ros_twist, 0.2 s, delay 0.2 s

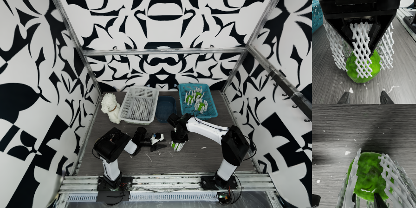R 223 -73 76, -5 8 -100, 1 -100 -8, 24. L 220 7 64, 5 -96 -27, -100 -5 0, 34. Camera -127 63 907, 63 0 -78, -1 -100 0

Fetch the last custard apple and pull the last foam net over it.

right_twist: {linear: {x: -0.005, y: -0.009, z: -0.001}, angular: {x: 0.05, y: -0.04, z: 0.27}}
right_gripper: {position: 0.025}
left_twist: {linear: {x: 0.010, y: -0.019, z: 0.016}, angular: {x: -0.09, y: -0.01, z: -0.11}}
left_gripper: {position: 0.034}
